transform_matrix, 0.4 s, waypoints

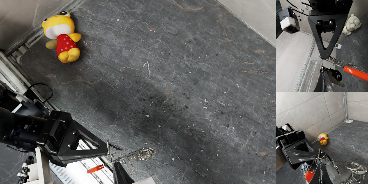R 100 -1 349, 40 89 -23, 82 -45 -35, 1. L 102 50 342, 54 -84 3, -28 -21 -94, 2. Camera 145 -2 750, 19 18 -97, 70 -71 0
right matrix: 0.411 0.820 0.397 0.100 0.047 -0.455 0.889 -0.001 0.910 -0.347 -0.225 0.349; gripper: 0.001
left matrix: -0.797 -0.276 0.537 0.102 -0.495 -0.211 -0.843 0.050 0.346 -0.938 0.031 0.342; gripper: 0.002

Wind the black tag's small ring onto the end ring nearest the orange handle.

right matrix: 0.400 0.822 0.405 0.101 0.023 -0.451 0.892 -0.001 0.916 -0.348 -0.199 0.359; gripper: 0.000
left matrix: -0.809 -0.282 0.515 0.098 -0.470 -0.215 -0.856 0.049 0.352 -0.935 0.042 0.347; gripper: 0.000
